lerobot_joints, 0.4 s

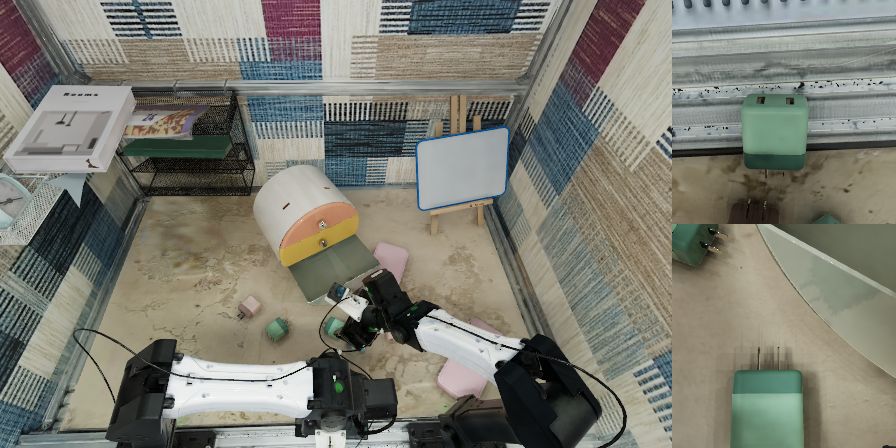R joints 34 77 36 -10 -17 -22, 249 -81 75, 33 57 -75, 88 -48 2, 79. L joints -87 107 88 -70 -2 97, 24 -42 103, 0 0 -100, 7 100 0, 80. Camera -112 -45 889, 63 -2 -78, -3 -100 0
{"right_j1.pos": 33.6, "right_j2.pos": 76.5, "right_j3.pos": 35.9, "right_j4.pos": -10.1, "right_j5.pos": -16.7, "right_j6.pos": -22.2, "right_grip.pos": 88, "left_j1.pos": -87.3, "left_j2.pos": 107.1, "left_j3.pos": 87.5, "left_j4.pos": -70.4, "left_j5.pos": -1.9, "left_j6.pos": 96.6, "left_grip.pos": 89}

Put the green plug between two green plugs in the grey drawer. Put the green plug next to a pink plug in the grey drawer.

{"right_j1.pos": 36.5, "right_j2.pos": 90.2, "right_j3.pos": 34.1, "right_j4.pos": 3.9, "right_j5.pos": -15.2, "right_j6.pos": -20.2, "right_grip.pos": 89, "left_j1.pos": -88.1, "left_j2.pos": 109.9, "left_j3.pos": 81.1, "left_j4.pos": -58.4, "left_j5.pos": -1.8, "left_j6.pos": 96.3, "left_grip.pos": 90}
